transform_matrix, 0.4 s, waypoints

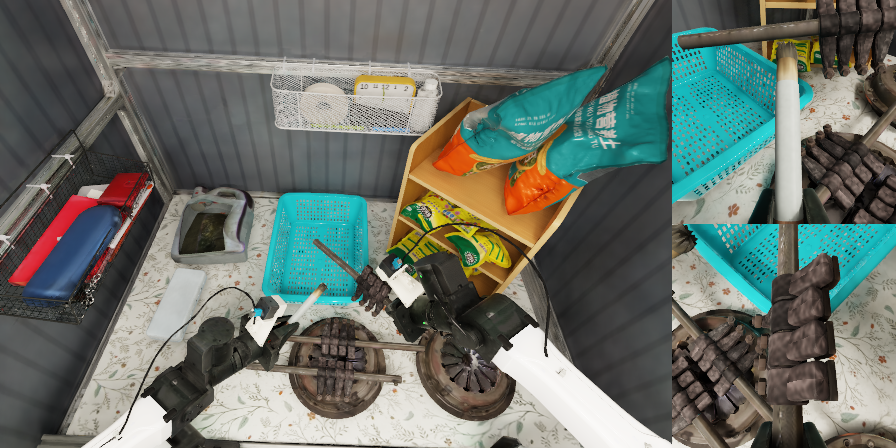R 261 -94 220, 41 44 -80, 70 -71 -3, 16. L 234 117 172, 67 -66 -35, -69 -72 5, 14. Camera -47 17 871, 62 2 -78, 6 -100 2
right matrix: 0.584 0.701 0.410 0.261 0.547 -0.713 0.440 -0.094 0.600 -0.032 -0.799 0.220; gripper: 0.016
left matrix: 0.281 -0.691 0.666 0.234 -0.208 -0.721 -0.661 0.117 0.937 0.047 -0.346 0.172; gripper: 0.014

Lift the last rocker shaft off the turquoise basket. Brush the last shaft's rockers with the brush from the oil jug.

right matrix: 0.472 0.689 0.551 0.279 0.452 -0.725 0.519 -0.081 0.757 0.004 -0.653 0.267; gripper: 0.000
left matrix: 0.159 -0.704 0.692 0.246 -0.138 -0.710 -0.691 0.094 0.978 0.015 -0.210 0.193; gripper: 0.000
